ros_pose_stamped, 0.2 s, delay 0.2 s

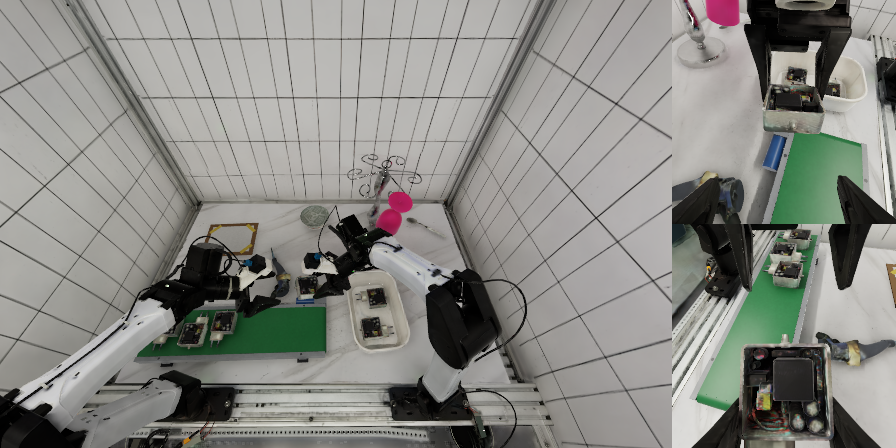R 259 -6 165, -23 77 -59, 97 26 -4, 59. L 239 106 189, 24 -81 -54, -95 -31 4, 82. Camera -54 -65 800, 65 0 -76, 0 -100 0
right_pose: {position: {x: 0.2587, y: -0.0062, z: 0.1648}, orientation: {x: -0.552, y: -0.702, z: -0.259, w: 0.368}}
right_gripper: {position: 0.0588}
left_pose: {position: {x: 0.2386, y: 0.1061, z: 0.1891}, orientation: {x: 0.716, y: -0.507, z: 0.377, w: 0.297}}
left_gripper: {position: 0.0816}

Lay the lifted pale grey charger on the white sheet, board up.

right_pose: {position: {x: 0.2651, y: 0.0024, z: 0.1663}, orientation: {x: -0.548, y: -0.703, z: -0.269, w: 0.365}}
right_gripper: {position: 0.0448}
left_pose: {position: {x: 0.2403, y: 0.0984, z: 0.2062}, orientation: {x: 0.691, y: -0.519, z: 0.396, w: 0.310}}
left_gripper: {position: 0.0819}
